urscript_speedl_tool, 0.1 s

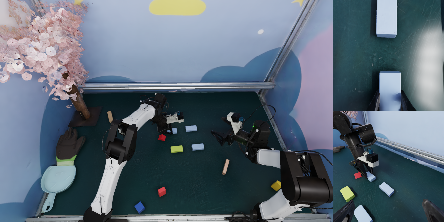R 249 727 503, -74 19 64, 66 2 75, 95. L 25 860 565, 49 87 1, 12 -6 -99, 28. Camera 876, 0 77 63, 100 0 0

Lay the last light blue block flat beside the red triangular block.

speedl(in_tool([0.000, 0.000, 0.000, 0.00, 0.00, 0.00]), a=5) # right
rq_move(1) # right
speedl(in_tool([0.000, 0.000, 0.000, 0.00, 0.00, 0.00]), a=5) # left
rq_move(255) # left
